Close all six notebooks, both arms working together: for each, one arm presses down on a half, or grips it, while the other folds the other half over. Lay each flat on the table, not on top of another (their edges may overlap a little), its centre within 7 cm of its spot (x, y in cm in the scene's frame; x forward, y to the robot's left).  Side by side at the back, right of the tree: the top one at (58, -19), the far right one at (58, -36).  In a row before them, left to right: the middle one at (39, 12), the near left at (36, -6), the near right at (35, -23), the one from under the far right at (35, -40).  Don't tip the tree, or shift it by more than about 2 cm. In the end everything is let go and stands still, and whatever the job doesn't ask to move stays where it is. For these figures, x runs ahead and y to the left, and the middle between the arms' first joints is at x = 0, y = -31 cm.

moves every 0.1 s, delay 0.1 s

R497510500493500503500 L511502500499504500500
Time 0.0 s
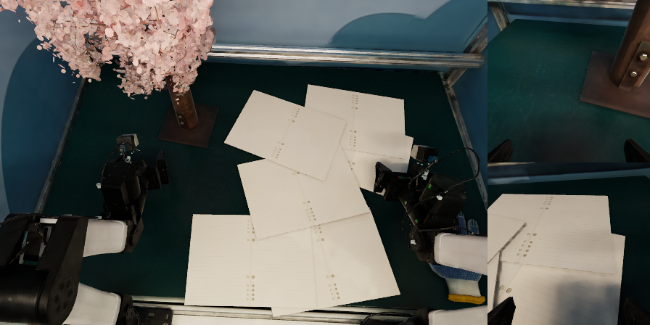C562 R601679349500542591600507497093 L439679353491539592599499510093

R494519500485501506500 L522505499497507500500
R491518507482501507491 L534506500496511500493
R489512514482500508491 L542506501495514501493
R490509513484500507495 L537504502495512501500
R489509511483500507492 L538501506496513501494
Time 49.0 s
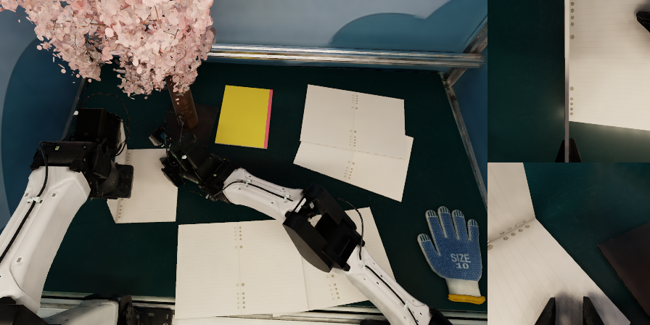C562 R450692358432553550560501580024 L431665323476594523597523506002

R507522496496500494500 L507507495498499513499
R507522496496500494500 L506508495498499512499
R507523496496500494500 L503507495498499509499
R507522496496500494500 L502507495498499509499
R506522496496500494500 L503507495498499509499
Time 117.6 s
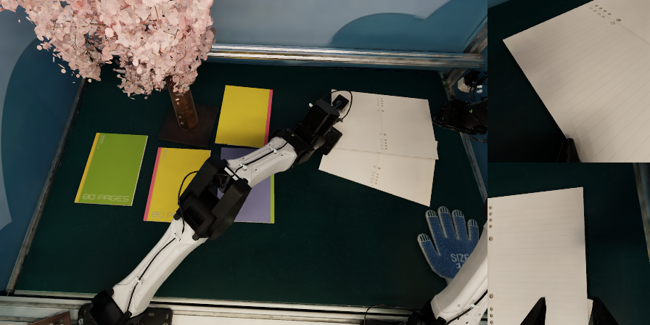C562 R638678382492588547597517484041 L567693385554559560574500433000

L488494503496496502500
L483476504496496502500
L479457504496496502500
L481459502497497502500
L484460503498497501500
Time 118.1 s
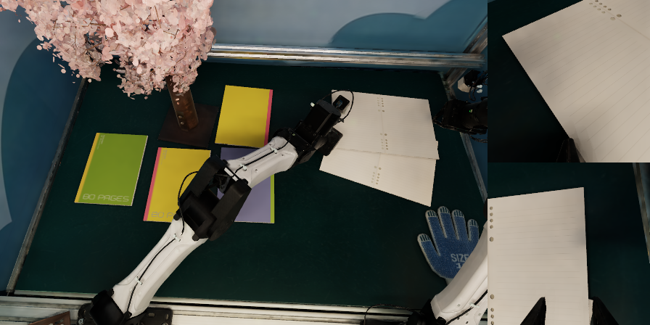C562 R638678382492588547597517484041 L565693383553562558574500433000

L489461508501497498500
L491460509503497497500
L492460510503497497500
L492460510503496497500
L494461510504497496500
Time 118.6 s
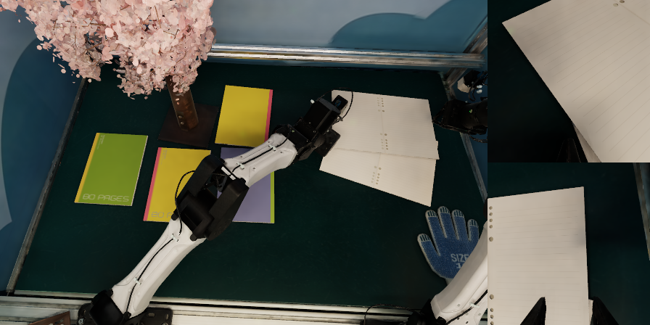C562 R638678382492588546597517484041 L562693382550568555574500433000

L498461511506497495500
L504463510507498494500
L507471507506499495500
L507483505505500496500
L507491504503500497500
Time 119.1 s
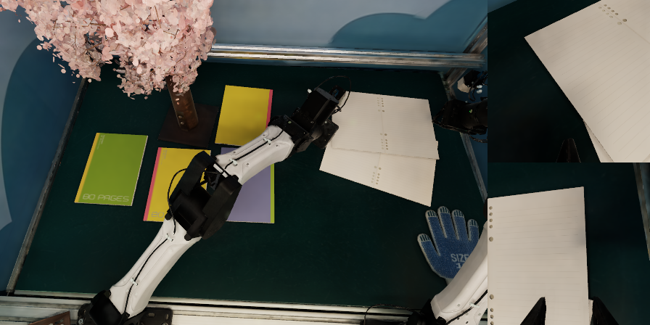C562 R638678382492588546597517484041 L561685384550565557575499434000

L505495503503500498500
L504497502
L503499502
L501501501
L501503500
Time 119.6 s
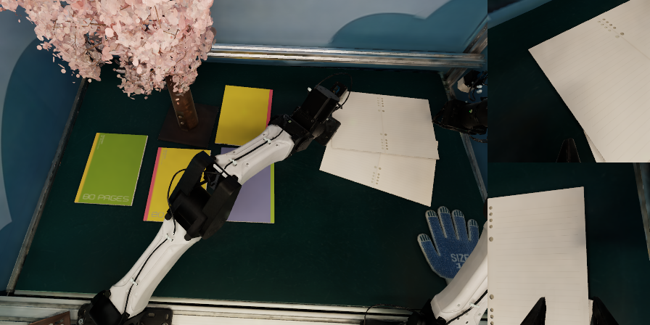C562 R638678382492588546597517484041 L561683385551562559576499435000

L500504500
L500504499
L500504500
L500504499
L500504500
L499505499
L499505499
L499505499
L499505499
R502502507502498499500 L507502497500507499514
R503504515505497498500 L515499494500514497507
R505513519506496498500 L522492495503520494508
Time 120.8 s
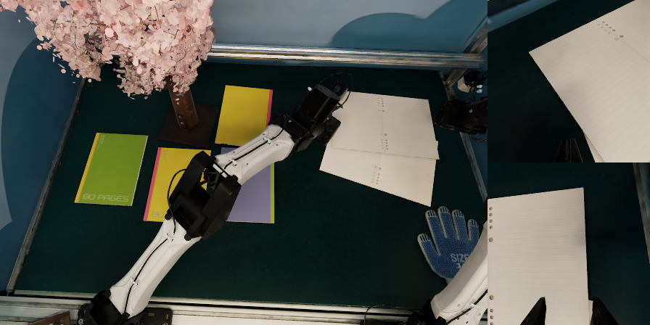C562 R638678384493588547597517485041 L563682385554561558574499433009

R505521519506495498500 L528487496506524492500
R503525512503497500500 L527492499508525491512
R502524505501498501500 L524499501509526490509
R501514502 L518512500508524491506
R500508501 L515522498507522492500
